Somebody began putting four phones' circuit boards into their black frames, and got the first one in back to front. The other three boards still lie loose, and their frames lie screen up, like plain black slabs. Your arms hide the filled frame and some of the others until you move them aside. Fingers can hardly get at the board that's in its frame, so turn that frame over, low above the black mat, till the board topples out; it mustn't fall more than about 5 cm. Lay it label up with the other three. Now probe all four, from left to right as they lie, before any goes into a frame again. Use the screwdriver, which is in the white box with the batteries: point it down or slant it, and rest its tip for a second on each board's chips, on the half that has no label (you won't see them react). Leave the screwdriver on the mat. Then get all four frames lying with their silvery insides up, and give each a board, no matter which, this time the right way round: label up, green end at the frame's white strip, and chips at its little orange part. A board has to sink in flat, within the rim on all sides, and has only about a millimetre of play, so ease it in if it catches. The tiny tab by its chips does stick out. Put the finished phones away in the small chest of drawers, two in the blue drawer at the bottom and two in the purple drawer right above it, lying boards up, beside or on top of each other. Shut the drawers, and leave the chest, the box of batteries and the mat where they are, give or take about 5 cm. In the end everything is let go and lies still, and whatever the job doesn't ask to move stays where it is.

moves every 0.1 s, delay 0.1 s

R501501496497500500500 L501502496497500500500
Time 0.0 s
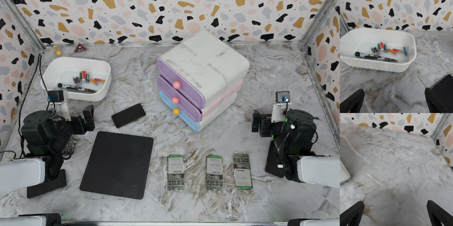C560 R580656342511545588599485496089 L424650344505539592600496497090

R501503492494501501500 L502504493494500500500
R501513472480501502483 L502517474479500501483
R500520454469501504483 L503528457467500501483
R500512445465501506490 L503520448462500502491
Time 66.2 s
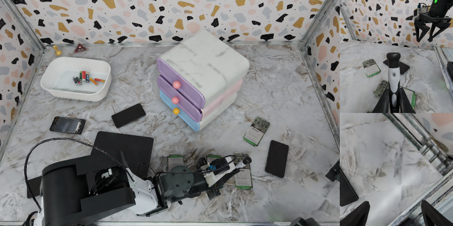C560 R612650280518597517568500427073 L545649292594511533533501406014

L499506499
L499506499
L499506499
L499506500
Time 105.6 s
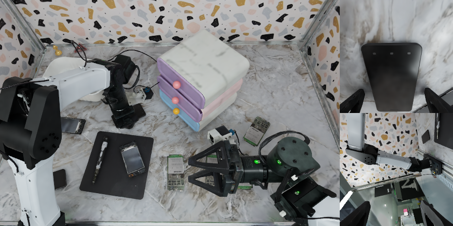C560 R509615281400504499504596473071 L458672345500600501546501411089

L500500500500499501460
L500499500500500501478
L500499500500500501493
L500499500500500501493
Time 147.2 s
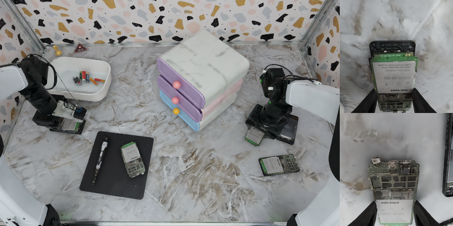C560 R572672329500600500579500439050 L405667337499600498486498401050

R509470491497497500490 L504505501501500500490
R525468496501492500490 L503508502
R540471498504488500490 L503510502
R555482499505485500490 L503509502
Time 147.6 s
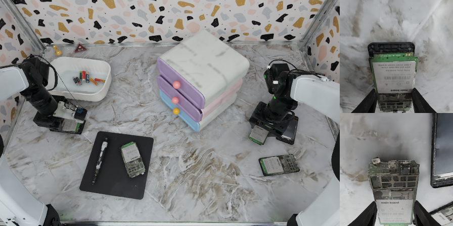C560 R577666328500600498582499443050 L405668337499600498487498401050

R560492501505481500490 L503509501
R547501501504483499490 L503508501
R533506502504485499490 L503506502
R516509501502489500490 L502504502
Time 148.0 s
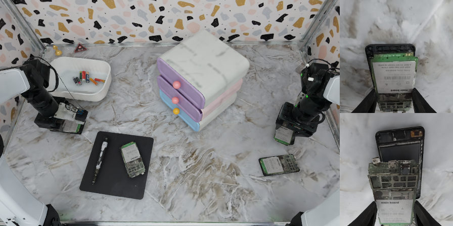C560 R593665327500600500587500451050 L405669337499600499487498401050

R506511498500493500490 L503504502
R502509496499496501490 L503504501
R501507495 L502504501
R501505495 L502503501
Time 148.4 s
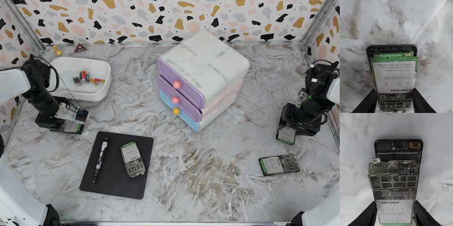C560 R595666328500600502591500459050 L405669337499600499486499401050

R501505495 L501502501
R501505495 L500502500
R501505495 L500502500
R500504495 L500502499
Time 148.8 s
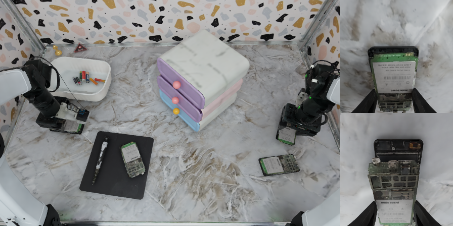C560 R595666327500600501591500459050 L406669337499600500486500401050

R500503497 L500502499
L500502499
L500502499
L500502499
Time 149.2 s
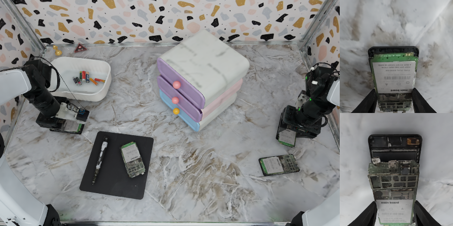C560 R596667326500600501591500459050 L406669337499600500486500401050

L500502499
L500502499
R500500502 L500502499499500500515
R502500504 L500502499499500500515
R504500509 L500500499499500500514
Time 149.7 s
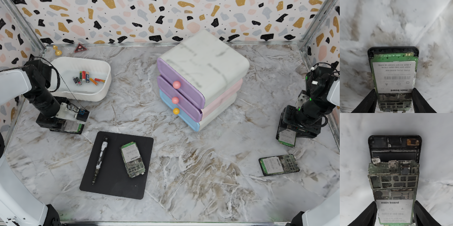C560 R596668326500600500591500459050 L406670337499600499486499401063

R507498515500501500490 L500498500
R507495518 L500492499
R506494516 L500487497498500500500
R503495509 L500480496
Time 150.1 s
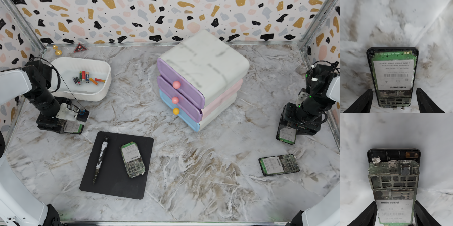C560 R598669330500600500591500458050 L406670337499600499486498401064

R502496504 L500473496498500500500
R501496502 L500473500500500501500
R501495502 L499474504503500501500
R501496504 L499478504503500501500
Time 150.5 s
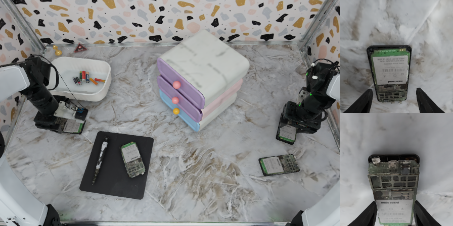C560 R598669331500600500591500458050 L406666336499600496486496401064

R501497506502500499490 L499481503503500501500
R501501505 L499483503503500501500
R501504504 L499484503503500501500
R501505502 L499484503504500501500
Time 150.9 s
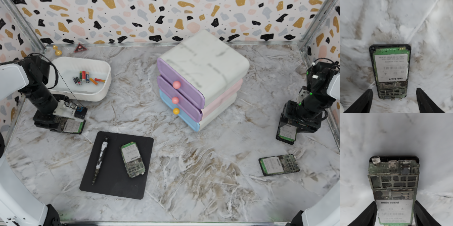C560 R598668332500600501591500458050 L406666336499600495487495401064

R500506499499500500490 L499484503504500501500
R499506498 L499486503503500501500
R499504498 L499491502
R500502499 L499498501
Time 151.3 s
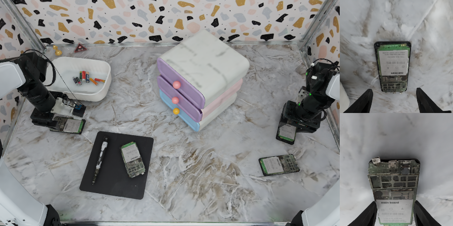C560 R598670332500600501591500458050 L406662337499600499487499401064

hold
L500502499
hold
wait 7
R499500500500500500515 L508500501502498496500
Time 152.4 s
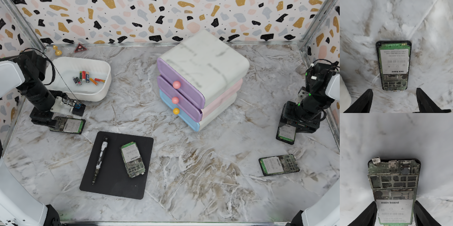C560 R598670332500600500591500458050 L406661337499600499487499401064

R499500500500500500515 L517499503503496492500
R499499500500500500514 L539494507507492482482
R499498499 L557488512512489473482
R499492497 L573480516517485466490
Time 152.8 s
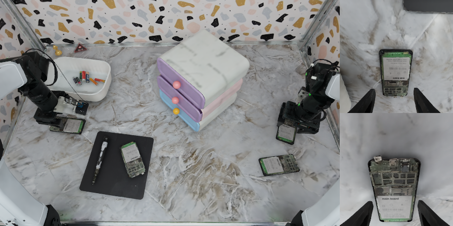C560 R598670332500600500591500458064 L413662338509600501492502400047

R498487496499500501500 L581474519520483462500
R492473491497498501500 L585469522521482459500
R487459487497497502500 L585466525522482458500
R478439489501493501500 L583462525522482458500
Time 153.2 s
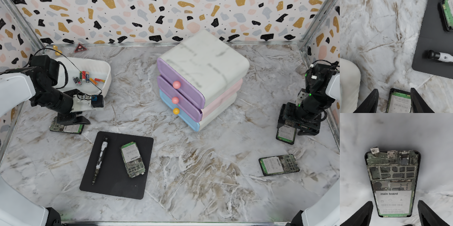C560 R597669329499600496591499458064 L434657339535592518509516402046

R470426490505489501500 L581458525522482458500
R459418492508485500500 L577455523522482459500
R454418491509482501500 L573451522521482459500
R450422492510481501500 L566450520520482460500
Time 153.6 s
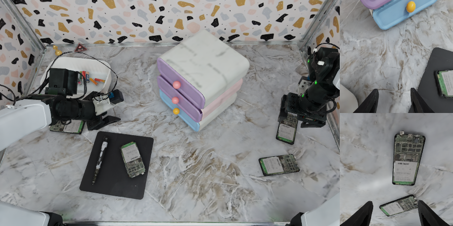C560 R587646328500600502596501471064 L462652339560569540535522409046

R448425494510480501500 L561447519519482460500
R444429499512479501500 L556448517518482461500
R442432504513478501500 L553449515516481461500
R438437510515477501500 L549460514512482465500
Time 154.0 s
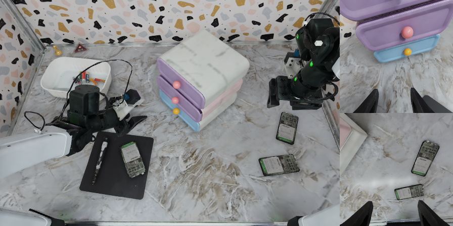C560 R570625330498599514600503494064 L482646338572544554553516417046

R436441515516476501500 L545473512507483469500
R431452523516475501500 L536483515504487477500
R429464532516475501500 L530488517502490483500
R434481536515477501500 L523487522503493489500
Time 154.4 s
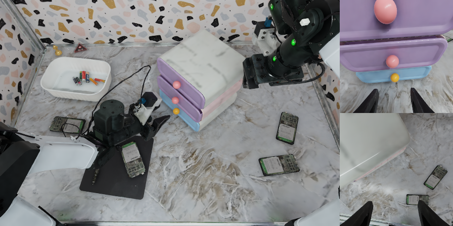C560 R550609336491595528598504518064 L496647337574533559561503421046

R440489537515480501500 L520483525505495492500
R457499533513486501500 L515481522506497493500
R468504531512491502500 L511483516506498494500
R481508524509495501500 L506486511506498495500
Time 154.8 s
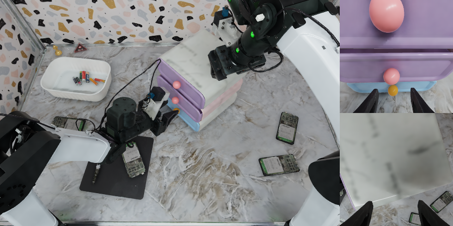C560 R532610345484592535592502538064 L501647342573531561565499424046

R488512519506497501500 L504487509506498496500
R491513513504498500500 L503486508506499496500
R493513510503499500500 L503485508507499496500
R494508508503499500500 L503485508507499496500
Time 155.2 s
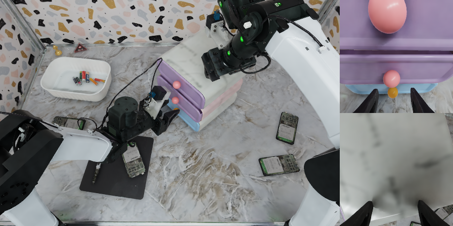C560 R530615349484592536592500540064 L502648342573531561565498424046

R496507504 L503485508507499496500
R497507499 L502486507506499496500
R497507497 L501489505505499497500
R498507496497499499500 L501493503503499498500
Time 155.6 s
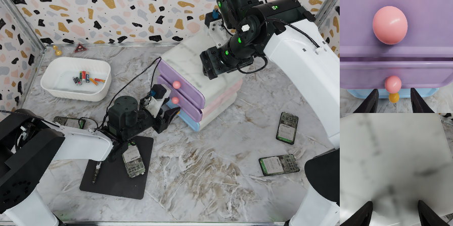C560 R529615351483590539592500540064 L503645344573526563565500424046

R499507495497499498500 L500497502
R498507495497499498500
R499507495497499498500
R499507495497499499500
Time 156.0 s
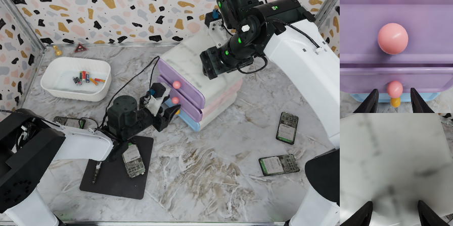C560 R529615351483590539592500540064 L503644344573524564566500425046

R498507496497499499500
R498507496
R499506497
R500506497
R500506498
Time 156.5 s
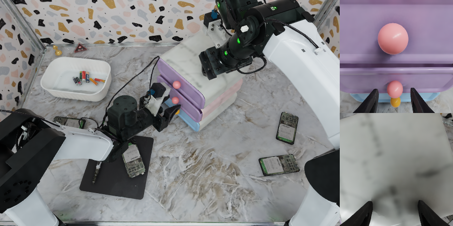C560 R529615351482590539592500540064 L503644344573524564566500425046

R500506498
R501506498
R501506498
R501506498
R501506498
R501506498
R501506498
R501506498
R501506498
R501506498
R501506498
R501506498 L501500500
R501506498 L502500501
R501506498 L503499502501501500490
R501506498 L505498503501501500490
R501506498 L505498503501501500495
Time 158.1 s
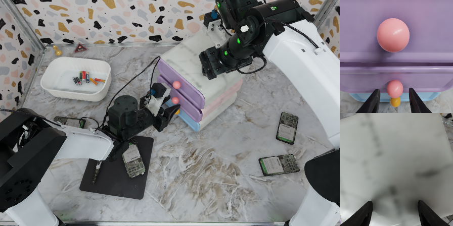C560 R529615351482590539592500540064 L503644345573525564566500425037

R501506498 L505498502
R501506498 L503498501501500500472
R501506498 L502499500501500500472
R501506498 L501499500501500500486
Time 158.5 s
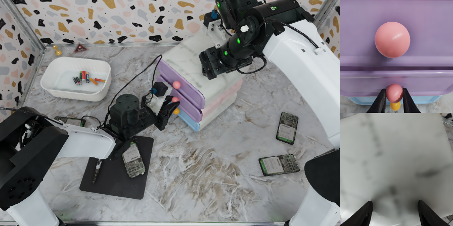C560 R529615351482590539592500540064 L504644345573525564566500424022

R501506498 L501499500501500500488
R501506498 L499499500501500500488
R501506498 L497499500501499500488
R501506498 L491499494
R501506498 L485500488501500501490
R501506498 L475504478498500502490
R502506498 L468508469495501505490
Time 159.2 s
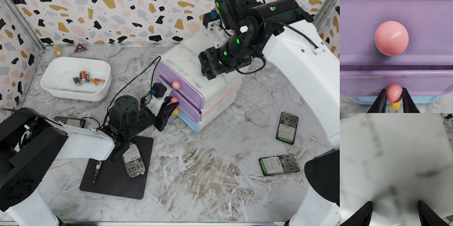C560 R528615351482590539591500541064 L502644343573524564566500425022

R503506498 L464511464492502507490
R503506498 L462514462490503509490
R503506498 L462515461489503509490
R503506498 L462515461489503509490
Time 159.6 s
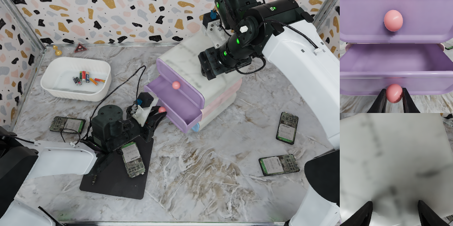C560 R528615351482590539591500541064 L492644335571530564567501425022

R503506498 L464512465491503507490
R503506498 L467510468493502506490
R503506498 L475505476496502504490
R504506498 L482500484499501502490
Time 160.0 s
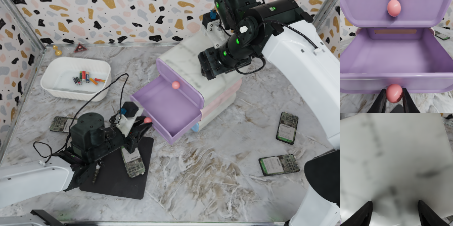C560 R528615351482590540591500541064 L481644325569537562566501425022

R503506498 L490500490
R503506498 L493500494
R503506498 L495500495
R503506498 L495500496
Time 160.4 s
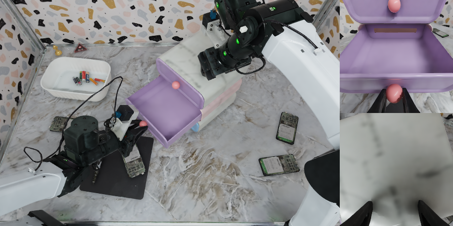C560 R528615351482590540591500541064 L480644324569538562566501425022

R503506498 L495500495
R503506498 L495500495
R503506498 L497500496
R504506498 L499500498
R504506498
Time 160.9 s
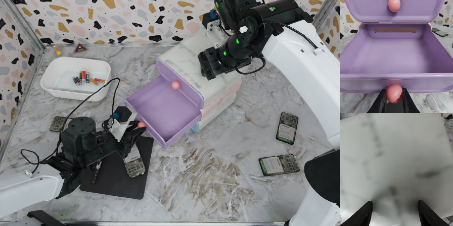C560 R528615351482590540591500541064 L478644323569538561566501425022

R504506498
R504506498
R504506498
R504506498
R506501494497501498500 L501500499500501500523
R507496490496501498500 L501500499500501500523
R513484481494501497500 L500500500500500500517
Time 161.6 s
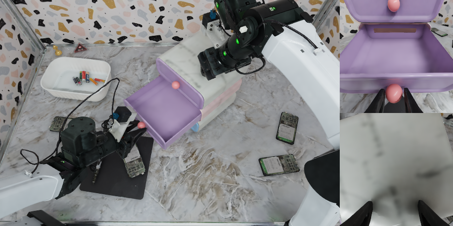C560 R528615350482590539591500541064 L479644323570538561565501424035

R518472473493502496500 L500499501
R514464482498502499500 L497499499
R507457496506502503500 L494500497
R503460506511502505500 L487510485495502502500
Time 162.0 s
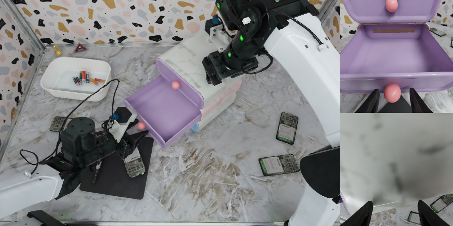C560 R531613343487595528591500541064 L478644322570537561565501424044

R501467510512502505500 L482520474490505504500
R501473510511502504500 L474526468485509508540
R501473511511502505500 L469529467483512511540
R495472506511502504500 L463527476482515517526
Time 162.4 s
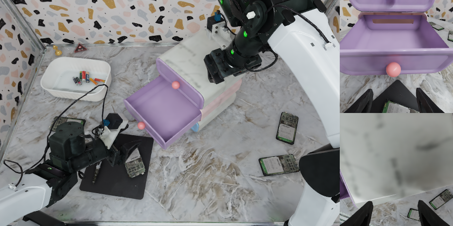C560 R532611342487595527591500541064 L471647317570544557564499423073

R490472502511502504500 L460524482482519521506
R476473487510503503525 L457516493485523525500
R466474473509504503525 L454517495486525527500
R455475460508505504513 L450520495486528531500
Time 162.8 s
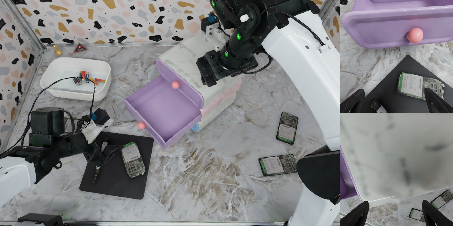C560 R524611337488595528590499543088 L453652319561567541554502416089

R451475452508507505500 L446520496487530533500
R448477453508509506500 L439520501488531536500
R446483455508510507500 L434521504488531539500
R444492460508511509500 L432521506487531539500
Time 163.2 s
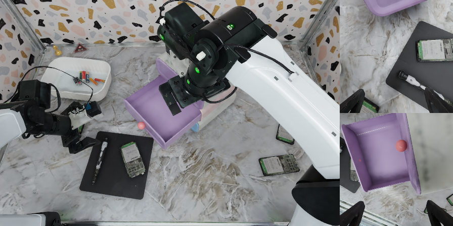C560 R504611319488595527589498546088 L435656327544587523530511405089

R442501465507511510500 L431521508486530540500
R438514473507511511500 L434520510486527537500
R434523480507510512500 L438519511487524535500
R436538489506510512500 L451520508490518527500
